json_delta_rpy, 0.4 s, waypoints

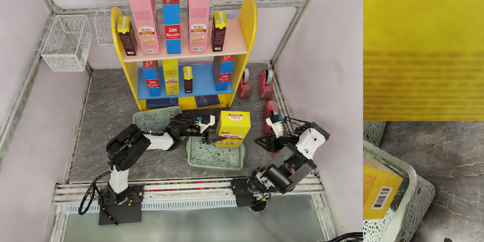R 168 -333 143, 42 63 -65, 36 -77 -52, 32. L 197 -163 214, -15 -99 8, -99 15 -1, 57. Camera -155 24 992, 47 -2 -88, -7 -100 -2

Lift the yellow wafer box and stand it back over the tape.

{"right": {"position": {"x": -2.1, "y": 1.3, "z": 2.6}, "rotation": {"roll": 3.7, "pitch": -0.3, "yaw": -2.2}, "grip": 0.33}, "left": {"position": {"x": -4.9, "y": 1.1, "z": -15.3}, "rotation": {"roll": 0.4, "pitch": 0.2, "yaw": -0.5}, "grip": 0.50}}
